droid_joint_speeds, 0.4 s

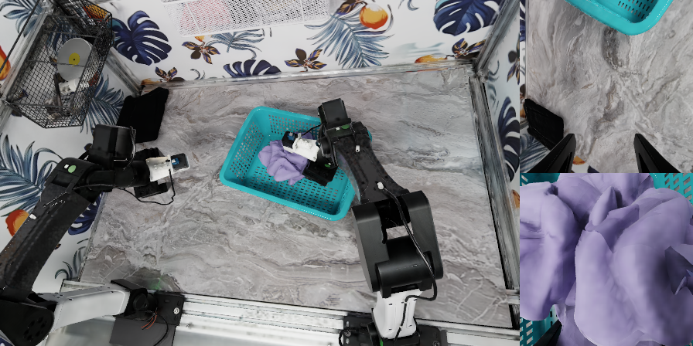R joints 17 108 80 -43 -20 -51, 386 -129 81, 18 43 -89, 94 -35 3, 67. L joints -14 77 71 -57 0 63, 314 229 194, 44 -10 -89, -88 -26 -41, 54. Camera 12 -210 843, 41 26 -88, 11 -97 -24

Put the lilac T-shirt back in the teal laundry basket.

[-0.01, 0.02, -0.01, 0.02, -0.01, -0.01, 0.32, 0.00, 0.00, 0.00, 0.00, 0.00, 0.00, 0.41]
